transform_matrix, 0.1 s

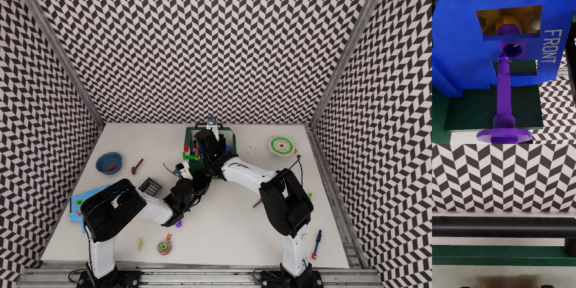R 492 -38 197, 93 -1 -36, 0 -100 1, 42. L 370 -33 133, 85 -52 -9, 1 -16 99, 9. Camera -109 -52 870, 64 0 -77, 0 -100 0
right matrix: 0.361 -0.004 0.933 0.492 0.008 -1.000 -0.008 -0.038 0.933 0.011 -0.361 0.197; gripper: 0.042
left matrix: 0.527 0.014 0.850 0.370 0.840 -0.158 -0.518 -0.033 0.127 0.987 -0.095 0.133; gripper: 0.009

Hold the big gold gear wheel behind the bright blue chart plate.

right matrix: 0.361 -0.005 0.933 0.492 0.008 -1.000 -0.009 -0.038 0.933 0.011 -0.360 0.198; gripper: 0.000
left matrix: 0.526 0.002 0.850 0.371 0.841 -0.151 -0.520 -0.033 0.127 0.989 -0.081 0.137; gripper: 0.000
